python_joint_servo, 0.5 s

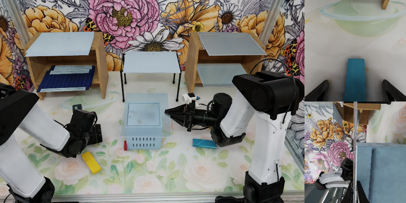R joints 14 111 26 84 -61 89, 298 -73 131, 23 97 -1, 0 -1 -100, 3. L joints -24 89 16 27 -26 -25, 304 251 14, 75 15 -65, 20 -98 0, 89. Camera -246 11 664, 75 -3 -66, -3 -100 2
right.servo_j([0.248, 1.943, 0.448, 1.474, -1.065, 1.561])
right.gripper.move(0.003)
left.servo_j([-0.416, 1.549, 0.278, 0.475, -0.460, -0.430])
left.gripper.move(0.089)

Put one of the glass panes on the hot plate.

right.servo_j([0.262, 1.943, 0.447, 1.476, -1.066, 1.564])
right.gripper.move(0.000)
